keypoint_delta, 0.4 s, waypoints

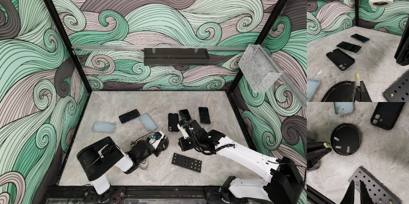R 150 776 360, -36 87 34, 90 23 37, 10. L 61 793 391, 75 22 63, 64 2 -77, 10. Camera 908, 0 77 64, 100 0 0

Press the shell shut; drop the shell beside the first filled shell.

R485473562453478446432482459 L500500500497499503503500497
